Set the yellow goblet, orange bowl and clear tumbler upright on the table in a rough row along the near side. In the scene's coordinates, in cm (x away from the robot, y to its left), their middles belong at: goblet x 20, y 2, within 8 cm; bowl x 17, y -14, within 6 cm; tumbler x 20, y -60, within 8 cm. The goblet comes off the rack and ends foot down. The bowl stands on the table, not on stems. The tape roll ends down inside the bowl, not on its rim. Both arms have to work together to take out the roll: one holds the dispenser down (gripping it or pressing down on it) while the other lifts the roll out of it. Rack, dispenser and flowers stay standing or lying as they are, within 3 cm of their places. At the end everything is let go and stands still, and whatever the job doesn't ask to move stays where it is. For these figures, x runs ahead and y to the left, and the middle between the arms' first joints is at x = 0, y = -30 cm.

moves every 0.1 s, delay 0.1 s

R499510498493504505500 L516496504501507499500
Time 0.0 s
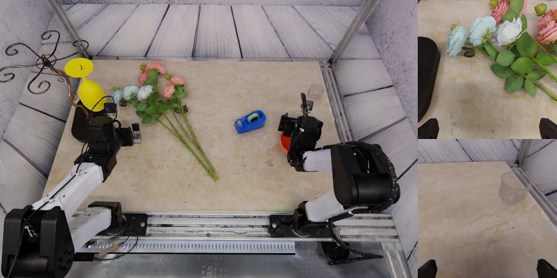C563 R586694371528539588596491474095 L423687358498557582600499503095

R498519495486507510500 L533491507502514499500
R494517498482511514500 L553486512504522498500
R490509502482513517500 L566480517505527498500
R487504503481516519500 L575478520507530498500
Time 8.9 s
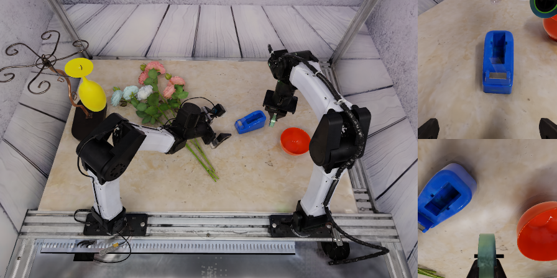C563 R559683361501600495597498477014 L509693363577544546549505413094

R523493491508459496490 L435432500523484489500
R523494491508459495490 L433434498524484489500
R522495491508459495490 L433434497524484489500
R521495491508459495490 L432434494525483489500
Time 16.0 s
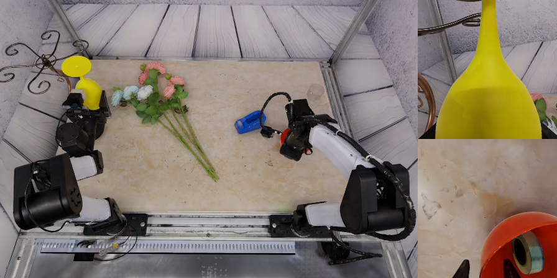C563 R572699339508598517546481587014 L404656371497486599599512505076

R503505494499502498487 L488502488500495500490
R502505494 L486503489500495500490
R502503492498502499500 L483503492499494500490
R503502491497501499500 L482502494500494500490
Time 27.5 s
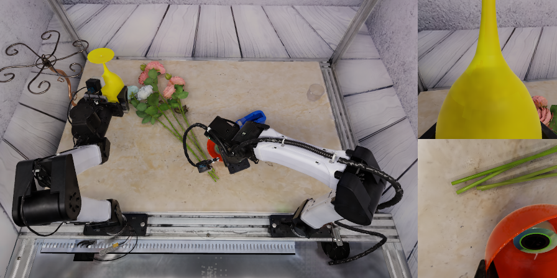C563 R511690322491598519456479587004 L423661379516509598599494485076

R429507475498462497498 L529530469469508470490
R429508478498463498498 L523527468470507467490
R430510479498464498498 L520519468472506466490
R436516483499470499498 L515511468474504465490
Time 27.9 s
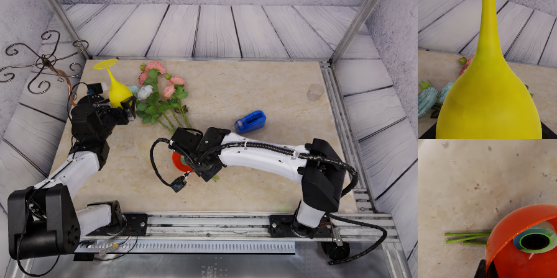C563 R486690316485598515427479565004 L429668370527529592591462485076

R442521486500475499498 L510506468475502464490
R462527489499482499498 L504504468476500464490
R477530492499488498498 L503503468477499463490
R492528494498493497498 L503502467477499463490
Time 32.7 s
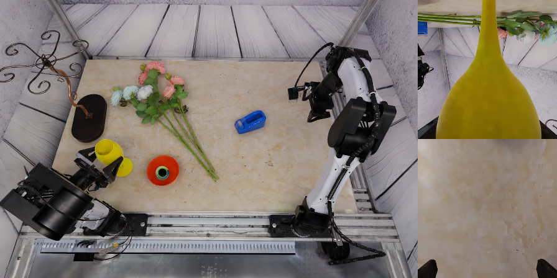C563 R591687373483599498500502600095 L421682329556511582417502556076

hold
hold
hold
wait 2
R502500508503510500500 L499501500499500501520
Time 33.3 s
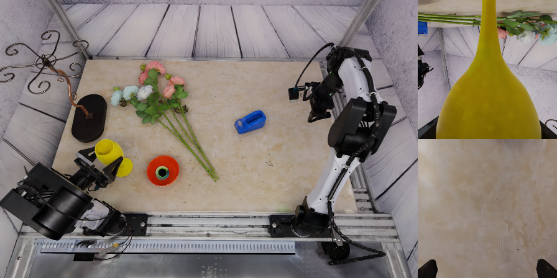C563 R591687373483599498501502600095 L421682329556511582417502556076

R503500514505519500500 L500501500499500501520
R506500520507529501500 L500501500499500501518
R507500522508535501500 L497493503504498499500
R508499522509539502500 L495490505506498500500
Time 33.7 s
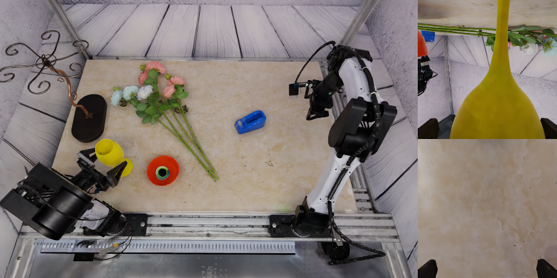C563 R592688377483598505520498598095 L422685328557518580418504557094

R509496523510541502500 L496489505507498499500
R509491525512542502500 L497489497501500500500
R511486526514542502500 L498490488495502501500
R512484526514543502500 L495491482490503503500
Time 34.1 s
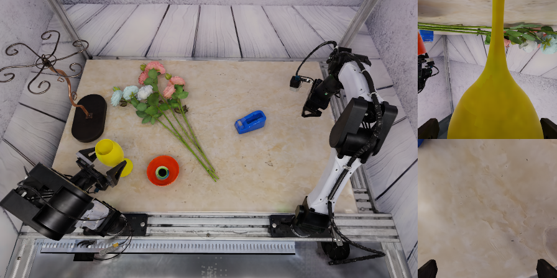C563 R594691382486598515555495584095 L420683328556518581417503556094

R513484526514543502500 L496493477486504505500
R514485526514543502500 L496494475485504506500
R515487524514543502500 L496494474485504507500
R516486524515543501500 L494493477487503507500
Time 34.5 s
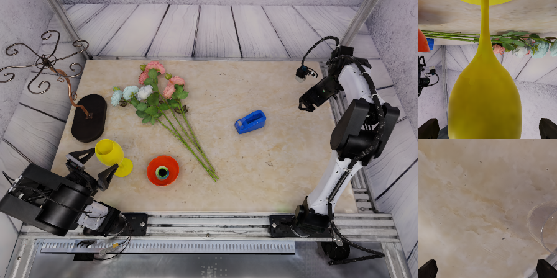C563 R597691388491596526582493556095 L415681322552532579416502554094

R516485524515543501500 L492492481489502507500
R517483524516544501500 L497494486492502504500
R517482524517544501500 L501497491494503501500
R516483523518543501500 L505499494496503499500
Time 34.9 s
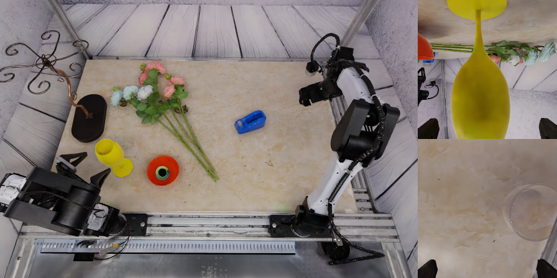C563 R602692392501594534598492519095 L412680318549541577416499554094

R514482523519542501500 L505498495497503498500
R514482521519541501500 L504498496498502499500
R515482520520541501500 L503497497
R514482518519537500500 L502498498
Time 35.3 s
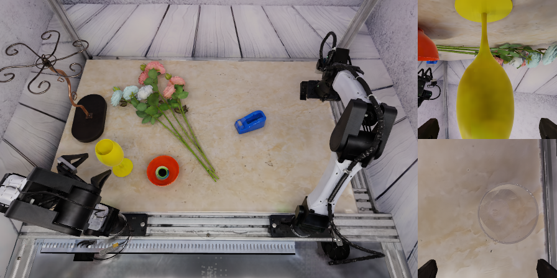C563 R604693395513591539598495481095 L413680318550542575416501555094

R513483516518534500500 L501498499
R510483515516526499500
R508486513514520498500
R506487510511514497500
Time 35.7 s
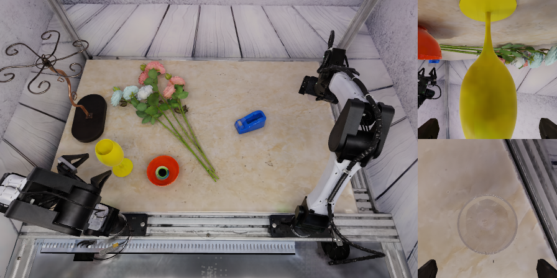C563 R607693398522588542590499456095 L413679317551543575417502556094

R504488508509509497500
R503488507508506496500
R502488507507504496500
R502488507507504496500
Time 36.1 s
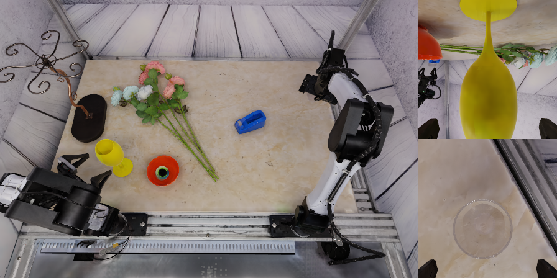C563 R607693398524587543588500452095 L413679317551543575417502556094

R502487507507503496500
R502488506506503497500
R502488505505502498500
R502488504505501498500
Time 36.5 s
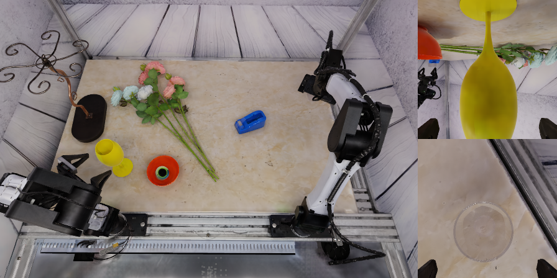C563 R607692399527585545586499450095 L413679317551543575417502556094

R501491502503500499500
R500496501
hold
R499503500
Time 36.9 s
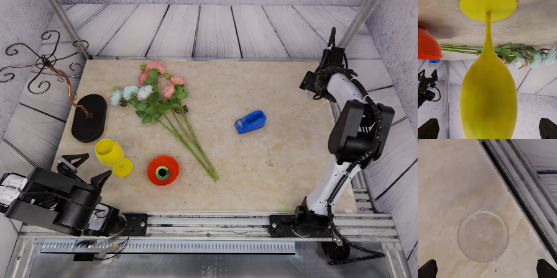C563 R608689400528583548586500449095 L413679317551543575417502556094

R499503500
R499502500
R499502500
R499502500
R499502500
R500502500
R500502500
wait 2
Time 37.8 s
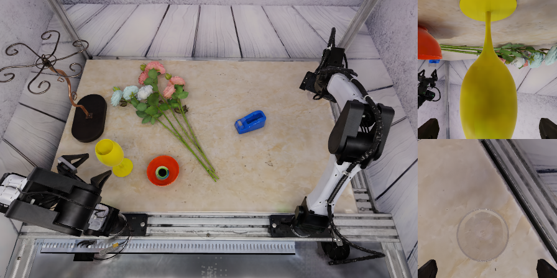C563 R608689399528584547586500449095 L413679317551543575417502556094

hold
R502508508
R504516515501500500500
R506523517
R507526515
R508521513
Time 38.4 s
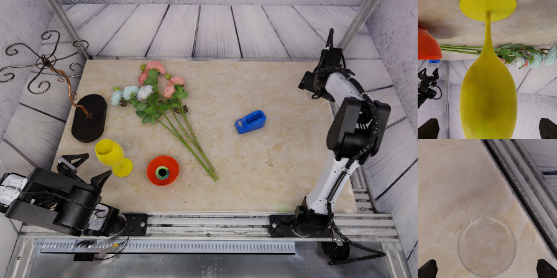C563 R608696403528584546586499449095 L413679317551543575417501556094

R508515514
R508512514
R509512512502500500500
R508510508
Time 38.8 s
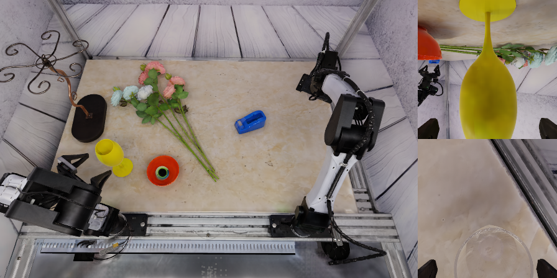C563 R609700406527584547587500450095 L413679317551543575417501556094

R508506505
R507503503501501499460
R506501503501501499460
R506502503501501499460
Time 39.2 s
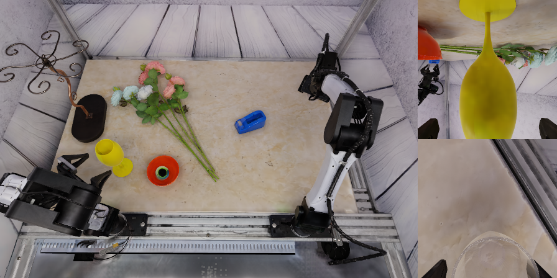C563 R609701407527584547587500450059 L413679317551543575417501556094

R506503502501501499460
R505502502501501499460
R505502501501501500460
R503498498499500500490
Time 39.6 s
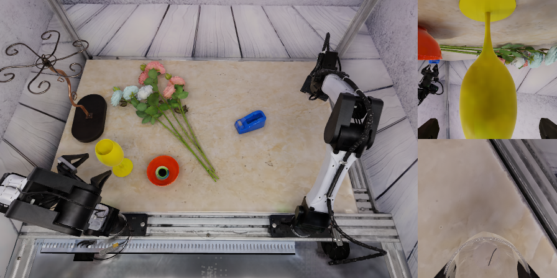C563 R610701407527584548586500450059 L413679317551543575417501556094

R501494496
R500488498
R499483500500500500490
R499484500
